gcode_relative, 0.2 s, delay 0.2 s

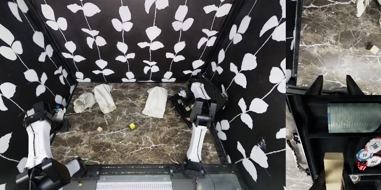R 429 -386 67, -3 -4 -100, 36 -93 3, 24. L 212 406 173, 32 4 -95, 14 -99 0, 40. Camera -120 -39 877, 63 -1 -77, -1 -100 1

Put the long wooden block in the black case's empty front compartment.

T1 G91 G1 X0.6 Y0.2 Z0.3 A0.0 B0.0 C0.0 S17.7
T2 G91 G1 X0.0 Y0.0 Z0.0 A0.0 B0.0 C0.0 S40.6
